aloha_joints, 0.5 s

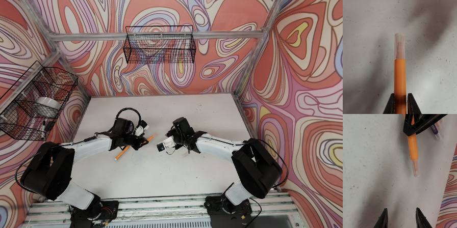R joints 37 91 49 -4 -9 -82, 317 -37 89, 46 53 -71, 67 33 67, 35. L joints -22 93 46 -9 25 13, 317 94 56, 31 -59 -74, -71 -66 23, 14. Camera -86 -45 792, 63 -2 -78, -4 -100 -1
[-0.387, 1.617, 0.810, -0.162, 0.442, 0.220, 0.15, 0.648, 1.589, 0.858, -0.075, -0.152, -1.437, 0.39]

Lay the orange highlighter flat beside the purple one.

[-0.447, 1.622, 0.806, -0.031, -0.009, -0.141, 0.00, 0.384, 1.699, 1.083, -0.718, -0.521, -1.734, 0.39]
